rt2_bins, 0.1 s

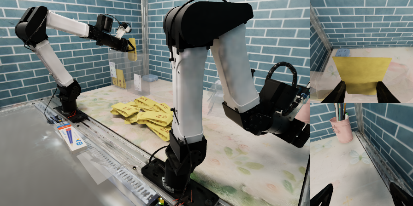R 347 -468 96, 89 -26 -37, -31 -95 -10, 92. L 388 322 264, 93 -6 -35, -6 -100 1, 50. Camera -292 -502 377, 67 63 -39, 68 -73 0

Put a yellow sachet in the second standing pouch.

0 128 128 128 128 128 128 0 128 128 126 128 130 128 148
